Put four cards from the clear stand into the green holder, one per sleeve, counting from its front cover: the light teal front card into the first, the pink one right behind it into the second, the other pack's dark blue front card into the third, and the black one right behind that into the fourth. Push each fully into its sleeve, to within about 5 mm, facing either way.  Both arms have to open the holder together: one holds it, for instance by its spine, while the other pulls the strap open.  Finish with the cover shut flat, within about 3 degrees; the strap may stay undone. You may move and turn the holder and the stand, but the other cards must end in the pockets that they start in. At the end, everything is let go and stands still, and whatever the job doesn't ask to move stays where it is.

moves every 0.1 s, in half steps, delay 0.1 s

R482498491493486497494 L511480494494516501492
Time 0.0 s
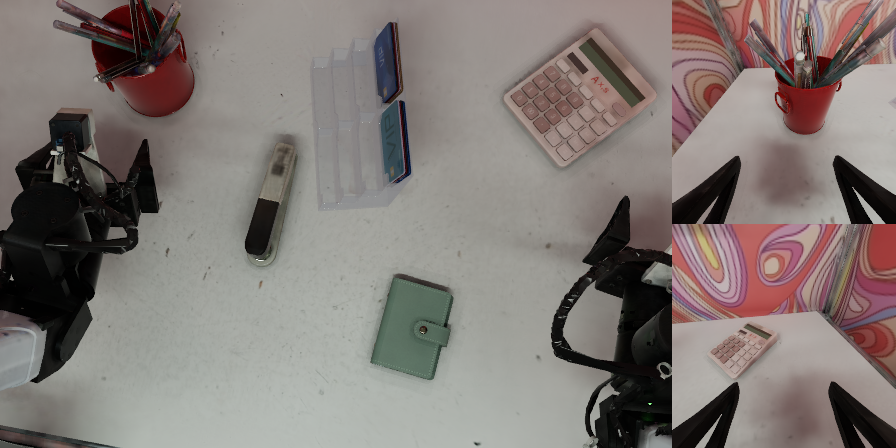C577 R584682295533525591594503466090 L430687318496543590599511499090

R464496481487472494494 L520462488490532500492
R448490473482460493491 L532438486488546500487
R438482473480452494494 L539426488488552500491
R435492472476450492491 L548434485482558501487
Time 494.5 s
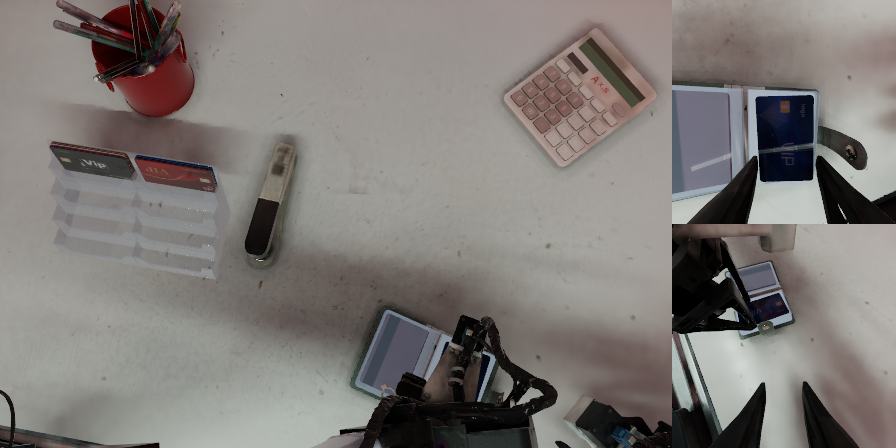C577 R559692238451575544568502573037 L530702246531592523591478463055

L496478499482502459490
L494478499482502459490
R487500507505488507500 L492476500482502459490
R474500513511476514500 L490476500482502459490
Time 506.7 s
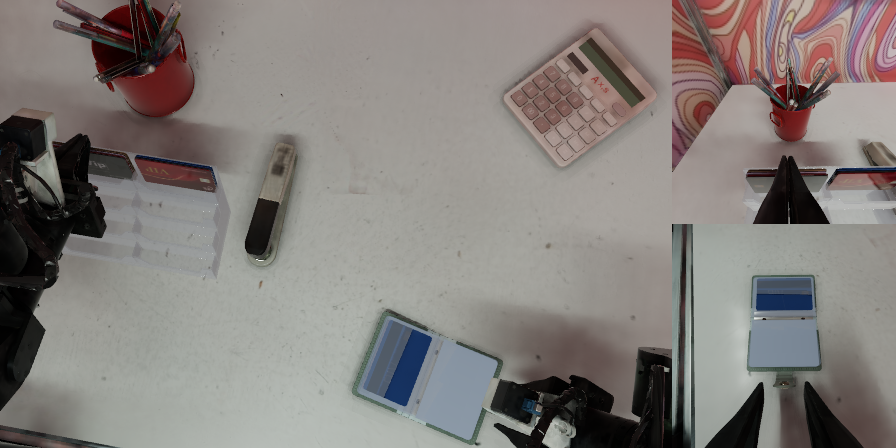C577 R543697244442578524541502591041 L429674314516536592598502483000

L497510494
L499506496
hold
hold
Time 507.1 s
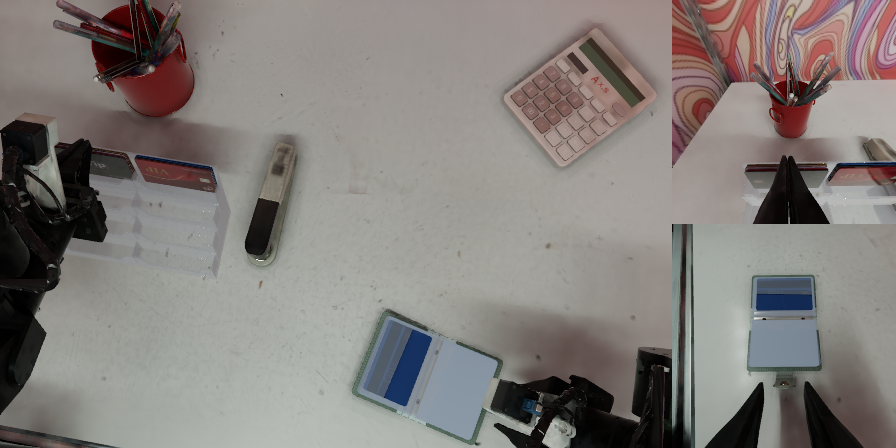C577 R543697244442578524541502591041 L429676313516537591598502482000

hold
hold
L498500498
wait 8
L500502500
hold
hold
hold
hold
hold
hold
hold
L500504500
hold
hold
hold
hold
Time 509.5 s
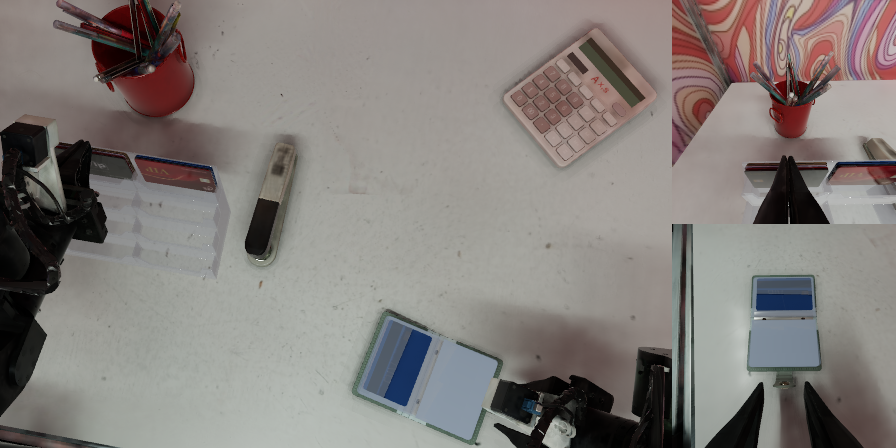C577 R543697244442578524541502591041 L429676313516537592598502482000

hold
hold
hold
L500504498
L500504498
L500504498
L500504498
L500504498
L500504498
L502504498
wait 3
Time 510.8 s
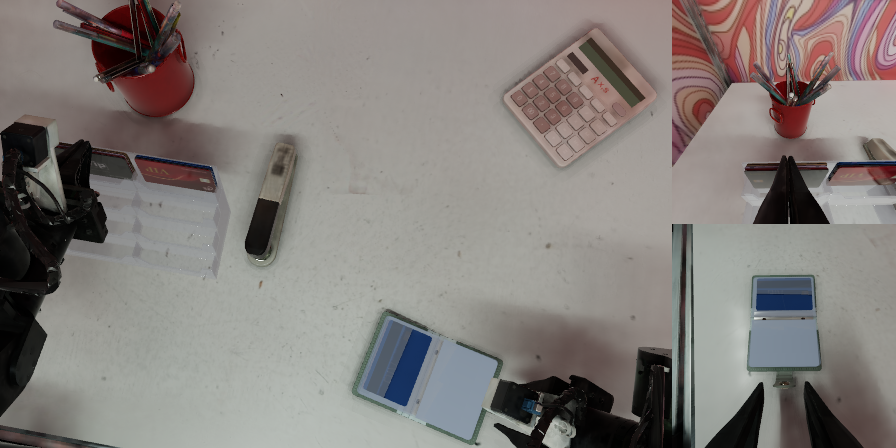C577 R543697244442578524541502591041 L429676313516536592598502483000

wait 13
L499502496
L498500492
L498500488
L497500484
L498502490
L499502494
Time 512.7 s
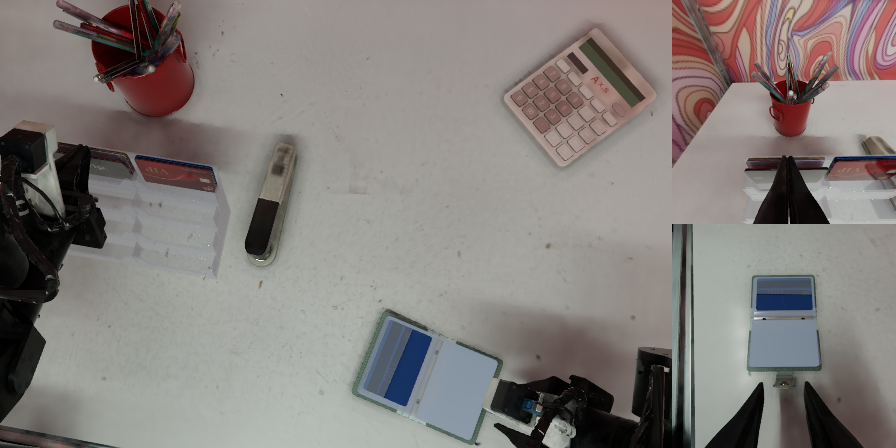C577 R543697244442578524541502591041 L429676311516536592598502483000

hold
hold
hold
L502500502
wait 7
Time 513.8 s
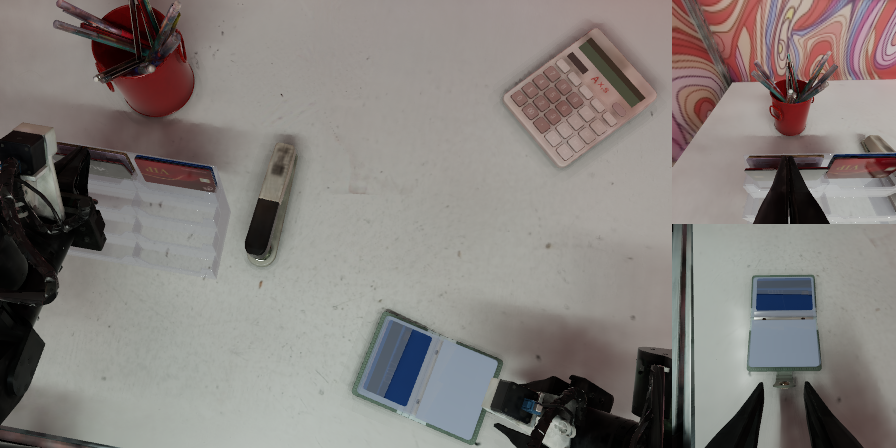C577 R543697244442578524541502591041 L429676311516537592598502482000

hold
hold
hold
hold
